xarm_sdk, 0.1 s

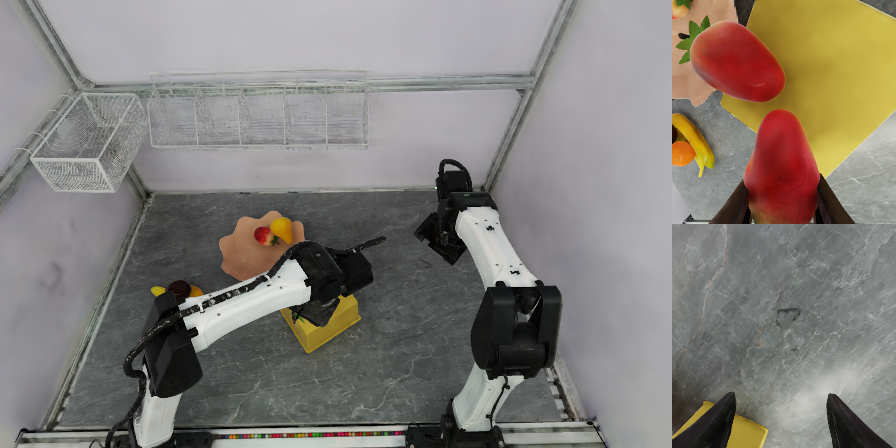R 399 -307 165, 31 0 -95, -65 -73 -21, 66. L 255 8 155, 33 23 -92, -43 -83 -36, 39. Camera -116 -58 892, 63 -1 -77, -2 -100 -1
right.set_servo_cartesian([399.0, -306.6, 164.9, -167.6, -13.2, -44.3])
right.set_gripper_position(581)
left.set_servo_cartesian([255.0, 7.6, 154.7, -158.6, -9.9, -31.2])
left.set_gripper_position(342)

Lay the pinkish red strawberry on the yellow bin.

right.set_servo_cartesian([399.2, -306.6, 164.7, -167.6, -13.2, -44.2])
right.set_gripper_position(582)
left.set_servo_cartesian([256.2, 10.4, 153.2, -157.0, -9.5, -31.4])
left.set_gripper_position(303)
